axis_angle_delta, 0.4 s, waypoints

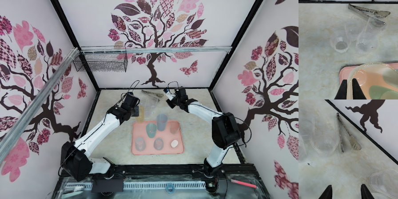R 464 -99 174, 70 35 -63, 63 -73 29, 41. L 333 160 229, 66 -7 -75, -4 -100 5, 8. Camera -138 47 896, 64 0 -77, -1 -100 -1

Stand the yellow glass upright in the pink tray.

right position: 10.7 2.7 -6.0; rotation: -0.14 -0.13 0.98 21.8; gripper: 4.0
left position: -1.9 0.2 -7.0; rotation: -0.75 -0.10 0.66 1.5; gripper: 0.2
